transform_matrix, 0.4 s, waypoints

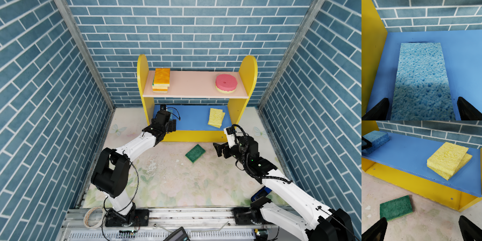R 310 -166 200, 81 35 -47, 40 -92 0, 93. L 460 139 177, 81 -5 -58, -6 -100 1, 90. Camera -118 59 894, 63 -1 -77, -1 -100 0
right matrix: 0.431 0.402 0.808 0.310 0.191 -0.916 0.354 -0.166 0.882 0.002 -0.471 0.200; gripper: 0.093
left matrix: 0.580 -0.057 0.812 0.460 -0.025 -0.998 -0.052 0.139 0.814 0.010 -0.581 0.177; gripper: 0.090

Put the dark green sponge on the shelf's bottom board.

right matrix: 0.434 0.397 0.809 0.309 0.189 -0.918 0.349 -0.167 0.881 0.001 -0.473 0.199
left matrix: 0.564 -0.198 0.801 0.417 -0.110 -0.980 -0.165 0.117 0.818 0.005 -0.575 0.211
